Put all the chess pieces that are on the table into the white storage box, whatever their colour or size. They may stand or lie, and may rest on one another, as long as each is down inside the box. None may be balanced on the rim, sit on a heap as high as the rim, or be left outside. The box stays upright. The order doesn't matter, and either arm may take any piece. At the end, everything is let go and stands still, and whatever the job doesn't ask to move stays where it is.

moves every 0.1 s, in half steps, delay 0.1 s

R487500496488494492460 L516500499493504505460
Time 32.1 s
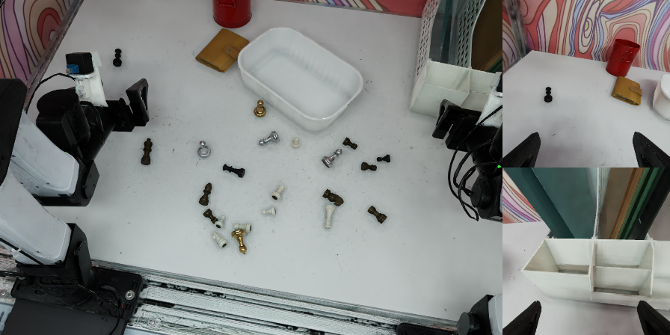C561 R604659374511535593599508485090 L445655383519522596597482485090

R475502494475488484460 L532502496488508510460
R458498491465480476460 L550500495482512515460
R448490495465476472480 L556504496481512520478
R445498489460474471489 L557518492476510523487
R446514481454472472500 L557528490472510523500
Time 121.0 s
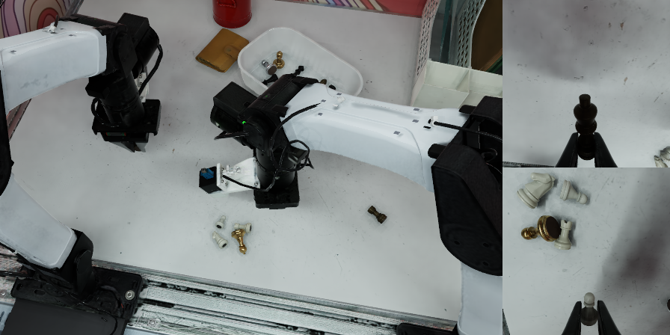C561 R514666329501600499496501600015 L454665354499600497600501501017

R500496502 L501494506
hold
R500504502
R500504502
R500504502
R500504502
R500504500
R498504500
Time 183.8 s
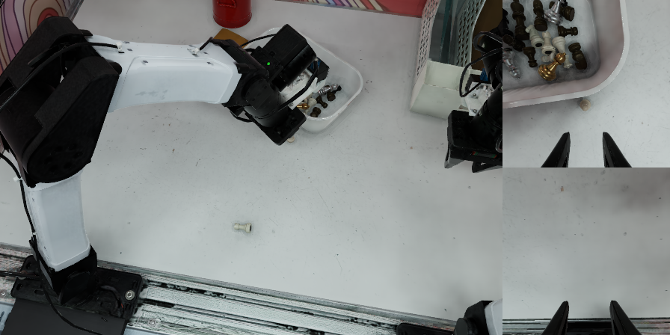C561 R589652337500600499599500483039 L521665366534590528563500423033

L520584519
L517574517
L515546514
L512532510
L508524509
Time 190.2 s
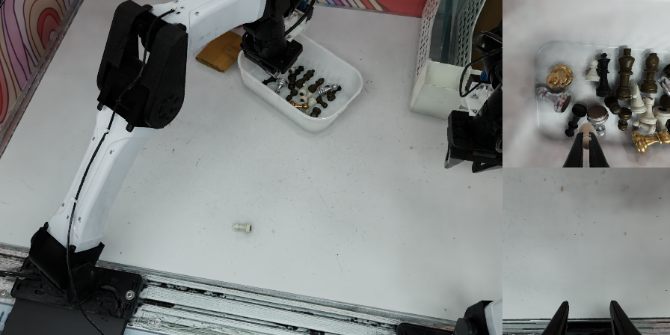C561 R589652337500600499599500483039 L516670402514597519579500439009

L491430483503524506513
L489396472505530505500
L487388448505534505500
L486386433507536505500
L483414418505536507500
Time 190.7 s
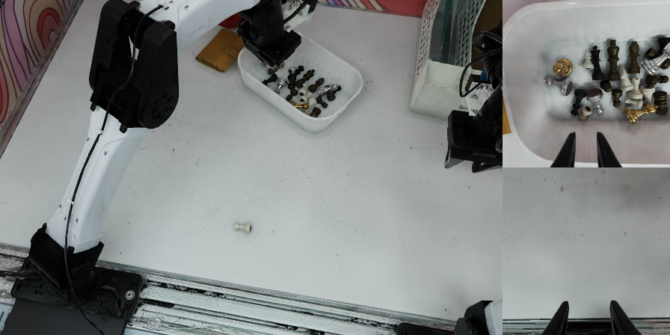C561 R589652337500600499599500483039 L514655398515597519570503429022

L485450407502538510500
L483484405498536513500
L484498411500536512500
L486502419502536510515
L491500424505536507515
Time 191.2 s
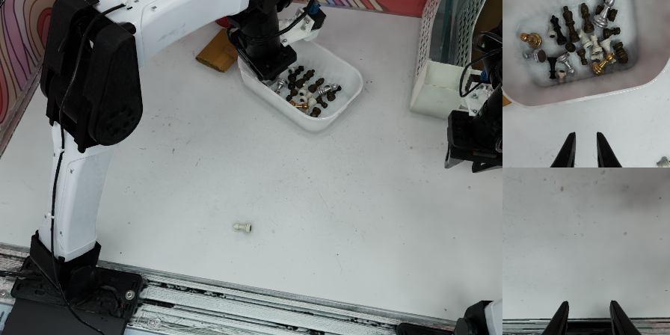C561 R589652337500600499599500483039 L510651376512598514551505414032

L493500428507534505509
L493506428505534505500
L493512426505534507500
L493516428503536508500
L491520426501536508500
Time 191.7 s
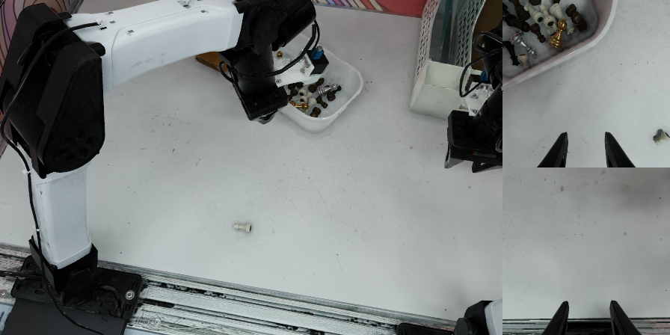C561 R589652337500600499599500483039 L508653361510599512535507406037

L491520428501534508500
L491522428501534508500
L491524428499534508500
L491524426497534509500
L489526427497534509500
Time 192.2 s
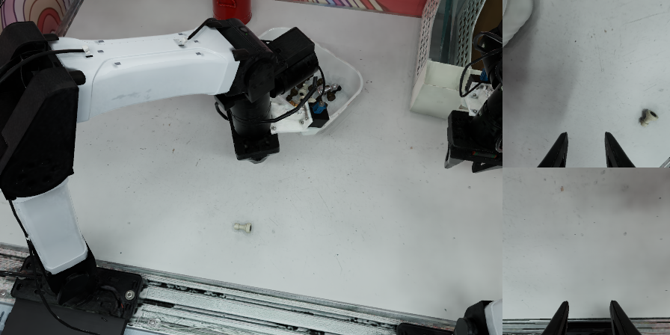C561 R589652337500600499599500483039 L506659345507599508514507401037

L489528425495534509500
L489526427495532509500
L494516452497524507500
L493514459497522505500
L493512463497520505500
